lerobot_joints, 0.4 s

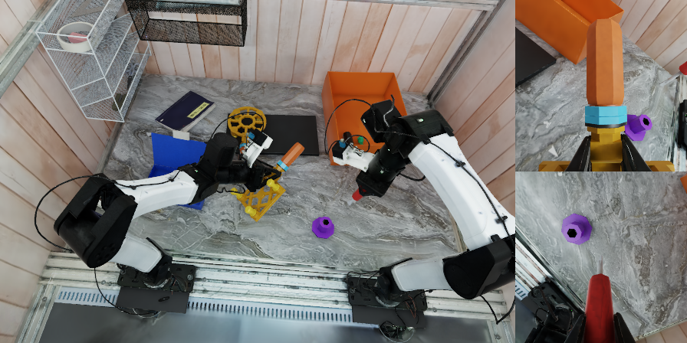R joints 24 78 82 -90 -2 -33, 200 -211 215, 3 7 -100, 83 -55 -1, 23. L joints -34 80 36 16 31 -14, 264 12 156, 32 -86 -40, -75 -49 44, 22. Camera -186 33 894, 52 3 -85, 7 -100 1
{"right_j1.pos": 24.3, "right_j2.pos": 78.0, "right_j3.pos": 81.7, "right_j4.pos": -90.0, "right_j5.pos": -2.2, "right_j6.pos": -33.1, "right_grip.pos": 25, "left_j1.pos": -34.4, "left_j2.pos": 79.6, "left_j3.pos": 36.3, "left_j4.pos": 15.5, "left_j5.pos": 31.3, "left_j6.pos": -13.9, "left_grip.pos": 24}

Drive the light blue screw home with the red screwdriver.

{"right_j1.pos": 21.6, "right_j2.pos": 78.3, "right_j3.pos": 74.8, "right_j4.pos": -88.3, "right_j5.pos": 1.1, "right_j6.pos": -29.5, "right_grip.pos": 20, "left_j1.pos": -49.4, "left_j2.pos": 87.4, "left_j3.pos": 59.6, "left_j4.pos": -28.1, "left_j5.pos": -4.1, "left_j6.pos": -45.9, "left_grip.pos": 18}
